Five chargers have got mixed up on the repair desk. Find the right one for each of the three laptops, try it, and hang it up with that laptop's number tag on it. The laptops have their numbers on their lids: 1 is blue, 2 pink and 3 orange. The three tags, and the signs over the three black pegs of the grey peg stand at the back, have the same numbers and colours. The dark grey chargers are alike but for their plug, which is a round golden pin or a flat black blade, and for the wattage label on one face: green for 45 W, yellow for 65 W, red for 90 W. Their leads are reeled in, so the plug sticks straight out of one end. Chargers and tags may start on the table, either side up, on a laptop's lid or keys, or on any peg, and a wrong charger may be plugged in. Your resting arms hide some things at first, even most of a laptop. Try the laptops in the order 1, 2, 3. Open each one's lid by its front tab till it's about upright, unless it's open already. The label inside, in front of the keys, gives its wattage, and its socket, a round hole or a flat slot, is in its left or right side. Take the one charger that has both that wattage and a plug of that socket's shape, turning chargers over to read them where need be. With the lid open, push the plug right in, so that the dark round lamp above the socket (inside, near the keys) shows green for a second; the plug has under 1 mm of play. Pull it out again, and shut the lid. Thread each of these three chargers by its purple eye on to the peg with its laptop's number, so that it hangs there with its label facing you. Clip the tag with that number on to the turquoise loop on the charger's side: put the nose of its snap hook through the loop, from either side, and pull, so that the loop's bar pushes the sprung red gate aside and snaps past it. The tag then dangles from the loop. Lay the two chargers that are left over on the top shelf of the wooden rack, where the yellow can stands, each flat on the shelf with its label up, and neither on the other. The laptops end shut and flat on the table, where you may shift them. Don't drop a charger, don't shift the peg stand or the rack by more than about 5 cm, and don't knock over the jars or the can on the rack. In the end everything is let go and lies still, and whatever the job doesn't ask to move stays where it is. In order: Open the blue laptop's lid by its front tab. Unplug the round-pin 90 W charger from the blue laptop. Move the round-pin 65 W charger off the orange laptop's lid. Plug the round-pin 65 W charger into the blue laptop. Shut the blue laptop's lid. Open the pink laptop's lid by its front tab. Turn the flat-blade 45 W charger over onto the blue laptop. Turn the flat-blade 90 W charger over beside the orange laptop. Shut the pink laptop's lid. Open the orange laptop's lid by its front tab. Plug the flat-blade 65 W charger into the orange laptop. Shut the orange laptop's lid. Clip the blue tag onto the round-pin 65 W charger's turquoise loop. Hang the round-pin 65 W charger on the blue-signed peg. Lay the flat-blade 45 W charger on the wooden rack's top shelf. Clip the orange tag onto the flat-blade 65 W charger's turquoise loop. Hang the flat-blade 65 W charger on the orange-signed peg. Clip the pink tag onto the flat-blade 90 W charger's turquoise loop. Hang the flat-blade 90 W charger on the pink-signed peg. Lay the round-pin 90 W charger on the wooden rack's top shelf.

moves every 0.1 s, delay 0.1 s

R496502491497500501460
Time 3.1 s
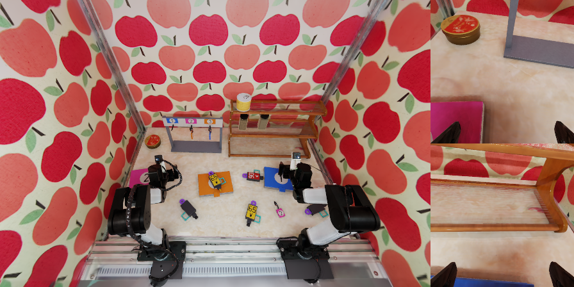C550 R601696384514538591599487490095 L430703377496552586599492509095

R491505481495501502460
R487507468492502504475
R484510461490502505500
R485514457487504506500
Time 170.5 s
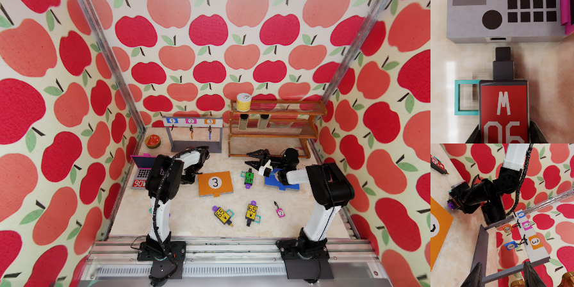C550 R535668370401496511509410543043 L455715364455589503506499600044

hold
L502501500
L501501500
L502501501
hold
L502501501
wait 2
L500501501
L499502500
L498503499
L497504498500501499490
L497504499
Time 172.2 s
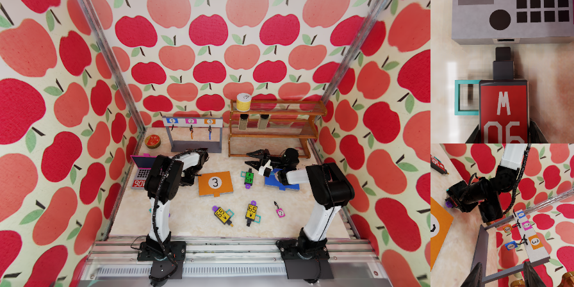C550 R535668370401496511509410543043 L454716362454589503506500600044

L498500503
L498500503
L498500502
L499500502
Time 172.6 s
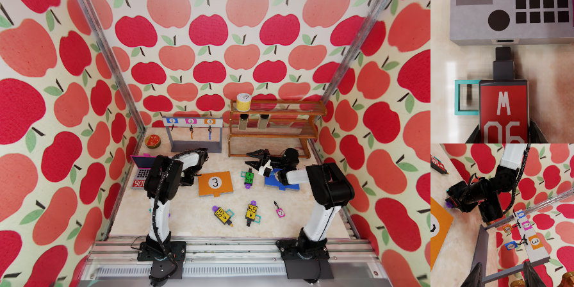C550 R535668370401496511509410543043 L453717362455589503506499600044

hold
hold
hold
hold
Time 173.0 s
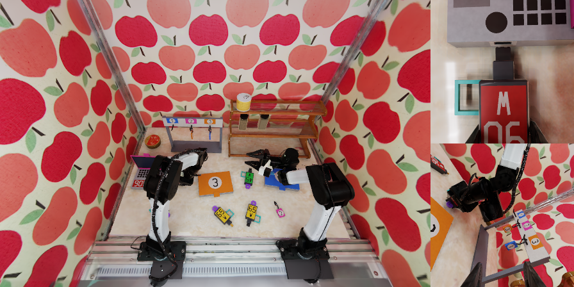C550 R535668370401496511509410543043 L453717363455589504507499600044

hold
L500500500
hold
L498500500
L498501501
L497501500
L498501500
hold
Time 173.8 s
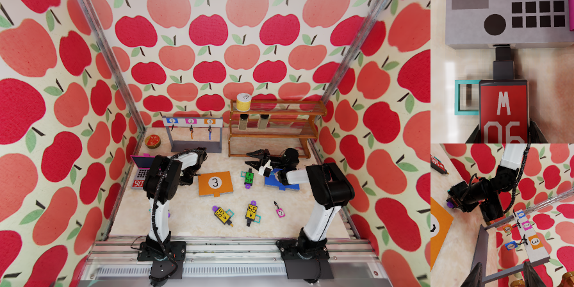C550 R535668370401496511509410543043 L452717363455589504506499600044

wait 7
L499500499
L498500499
L497500499
L496500500
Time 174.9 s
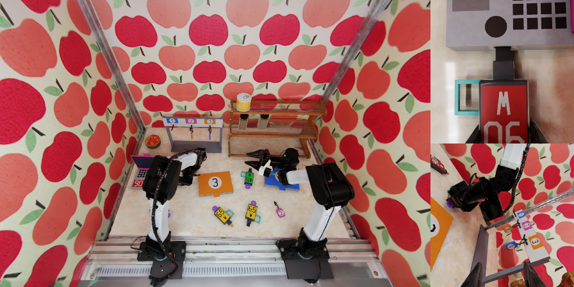C550 R535668370401496511509410543043 L452717363455589504507499600044

L495500501
L493500501
L492500501
L492500501
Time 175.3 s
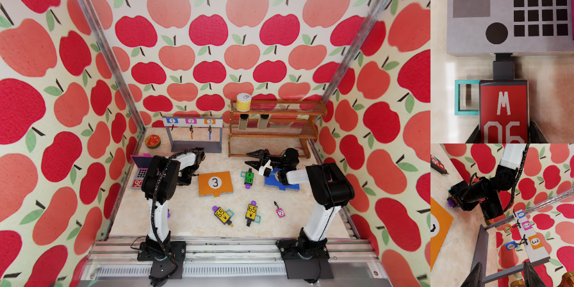C550 R535668370401496511509410543043 L450717363456589504506499600044

L494500501
L495500501
L497500501
L497500501
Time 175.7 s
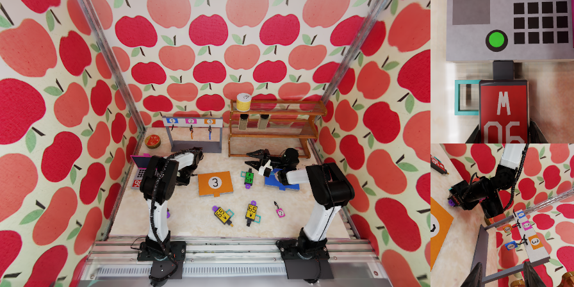C550 R535668370401496511509410543043 L448717363456590504507499600044

L497500501
L497500501
L497500501
L497500501
L497500501
L497500501
L498500501
L498500500
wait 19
L502500500
L505500500500501501490
L508500499
L511500499
L515501499
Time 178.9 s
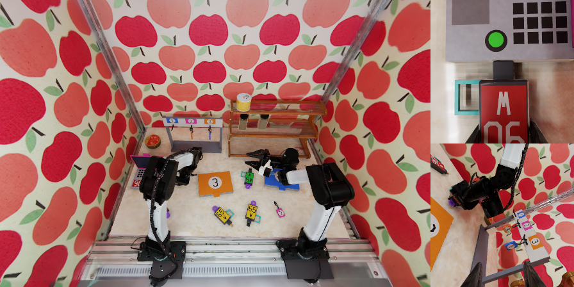C550 R535668370401496511509410543043 L448717363456590504507499600044

L517501499
L519501499
L521500499
L524500499499501499490
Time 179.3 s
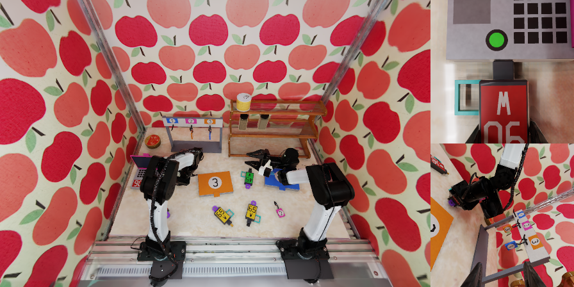C550 R535668370401496511509410543043 L448717363454589504506498600044

L524500499
L525500499499501497490
L525499500500501497490
L523499500499501497490
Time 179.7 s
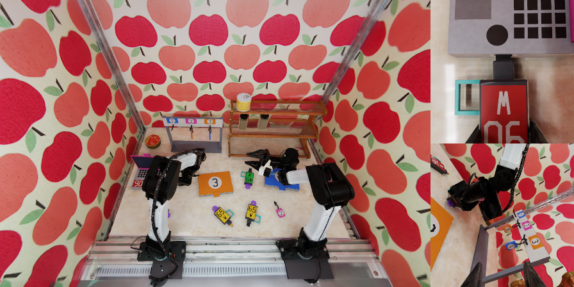C550 R535668370401496511509410543043 L450717363453588504506499600044

L522499500500501497490
L520499500499501496490
L518500500499501496490
L518500500499501496490
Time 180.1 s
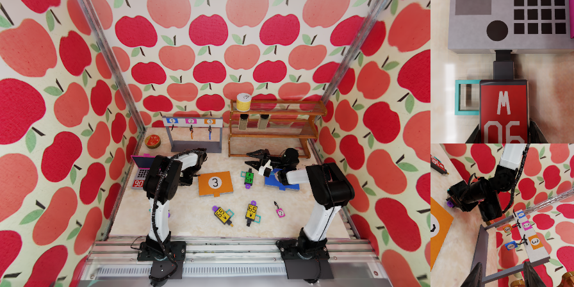C550 R535668370401496511509410543043 L451717363453588504506498600044

L518499500499501496490
L516500500499501497490
L509504497498500497490
L503506495497499498490
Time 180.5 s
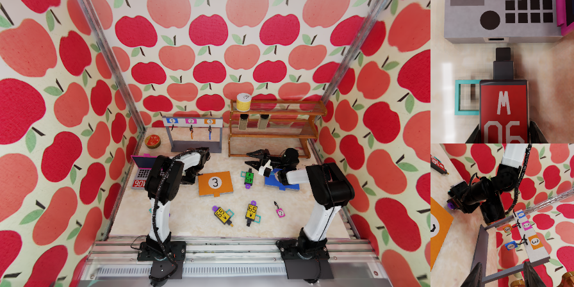C550 R535668370401496511509410543043 L455715364454589506507497600044

L501505496497500498490
L501503497
L501502499
hold
